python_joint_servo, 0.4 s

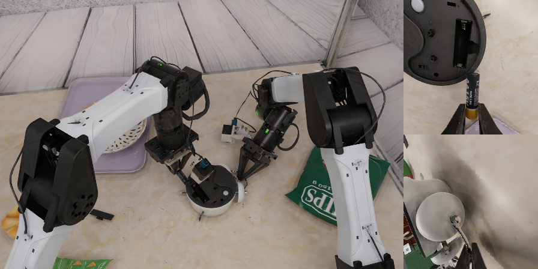R joints 4 138 98 -81 -40 -40, 327 -174 21, -44 61 -66, 34 -57 -75, 5. L joints -42 138 129 -84 6 105, 329 -13 92, -9 -4 -100, -55 84 1, 14. Camera -123 0 718, 65 -10 -75, -16 -99 0
right.servo_j([0.072, 2.407, 1.703, -1.419, -0.690, -0.707])
right.gripper.move(0.005)
left.servo_j([-0.738, 2.401, 2.252, -1.462, 0.098, 1.827])
left.gripper.move(0.014)

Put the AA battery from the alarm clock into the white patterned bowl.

right.gripper.move(0.000)
left.servo_j([-0.588, 2.297, 2.154, -1.373, 0.192, 1.613])
left.gripper.move(0.010)
